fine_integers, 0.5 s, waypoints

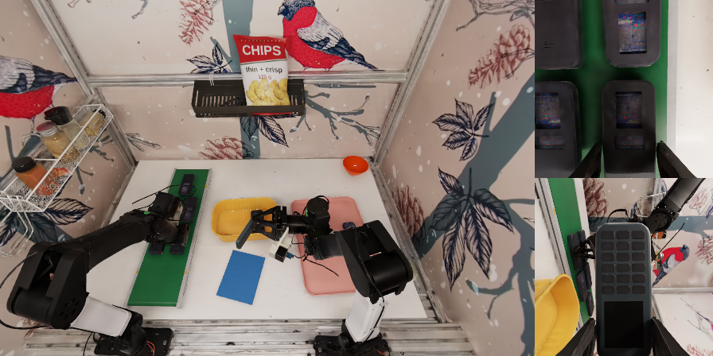R 289 -28 189, 0 100 1, -1 -1 100, 45. L 302 251 57, 34 1 -94, 3 -100 0, 46. Camera -131 -86 847, 68 4 -74, 4 -100 -1
28882,-2763,18931,-105,22100,22218,4522,30170,25122,5727,-30868,-413,-5401,4605

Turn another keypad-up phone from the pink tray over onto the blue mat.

28770,-2792,18734,132,22101,22226,3470,30090,25069,5732,-30886,-491,-5356,3550
